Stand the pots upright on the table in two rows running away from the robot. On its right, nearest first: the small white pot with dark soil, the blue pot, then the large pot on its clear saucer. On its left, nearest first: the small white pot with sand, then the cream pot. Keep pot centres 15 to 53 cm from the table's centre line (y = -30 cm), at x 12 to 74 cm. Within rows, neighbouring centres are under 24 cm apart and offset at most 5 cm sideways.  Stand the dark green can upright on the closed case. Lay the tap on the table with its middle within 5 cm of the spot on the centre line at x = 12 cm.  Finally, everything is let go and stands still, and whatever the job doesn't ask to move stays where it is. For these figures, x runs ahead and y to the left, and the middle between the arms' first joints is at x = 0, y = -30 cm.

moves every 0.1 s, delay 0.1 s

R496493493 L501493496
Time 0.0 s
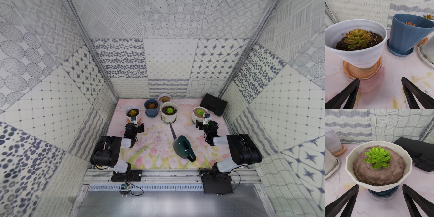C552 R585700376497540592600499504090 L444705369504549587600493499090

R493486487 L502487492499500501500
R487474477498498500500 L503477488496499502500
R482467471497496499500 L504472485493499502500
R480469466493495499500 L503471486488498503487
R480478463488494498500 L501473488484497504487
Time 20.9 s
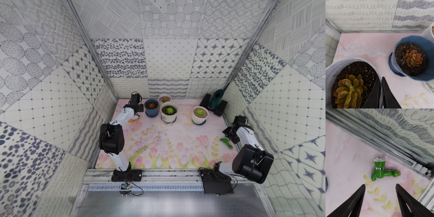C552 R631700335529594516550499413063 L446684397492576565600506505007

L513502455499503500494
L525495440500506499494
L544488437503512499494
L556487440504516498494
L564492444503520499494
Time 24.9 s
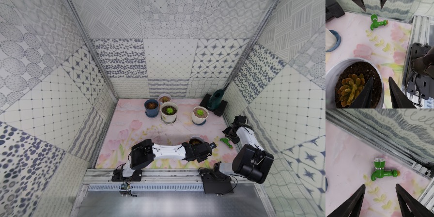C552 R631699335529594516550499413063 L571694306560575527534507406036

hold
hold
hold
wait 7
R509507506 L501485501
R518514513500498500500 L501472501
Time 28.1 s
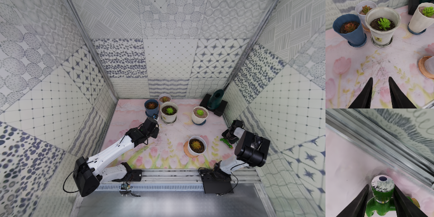C552 R638719340528595517554499416043 L482674343523574563594501465036

R500500500500500500463 L417498525498474501500
R500500500500500500463 L420496525498477500500
R500500500500500500463 L424493526499481500500
L427490529500484500500
R500493500 L429491531500490501500
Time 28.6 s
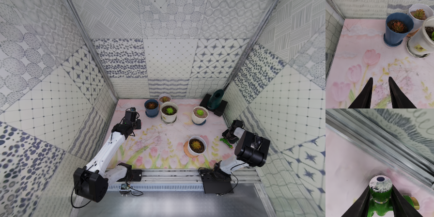C552 R638719340528595517554499416038 L446674355496576565600500506036

R500486500 L430491533501494501500
R500477500 L435490533
R501467500 L440488534504504501500
R502464503 L452488531504507501500
R502466503 L460487528504508502500
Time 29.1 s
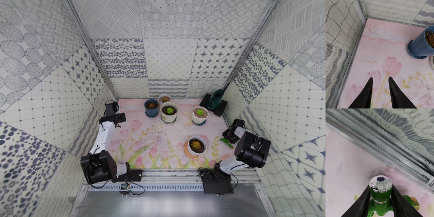C552 R637716340527595516554499416038 L415674366487579561598499522036

R500478501 L474489521504508502500
R499486499 L481490516504507502500
R500488500 L491492510503506501500
R501488502 L496492507503505501500
R502487503 L499493505503504502500
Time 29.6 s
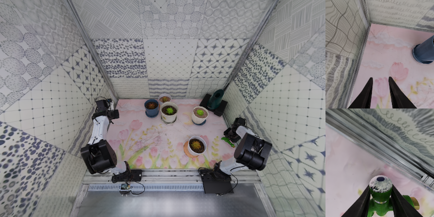C552 R637712339526595515554498416038 L405673372490578562598499518036

R503488504502500498490 L499494504503503502500
R502491504 L498494503502502502500
R501496502 L498494503502502501500
L498494503
L498495503
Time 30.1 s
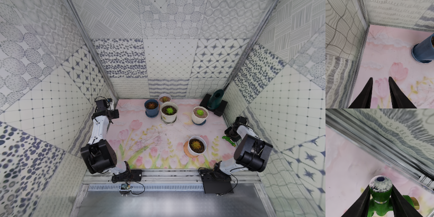C552 R638709340528595517554499416038 L405672372491577563599499515036

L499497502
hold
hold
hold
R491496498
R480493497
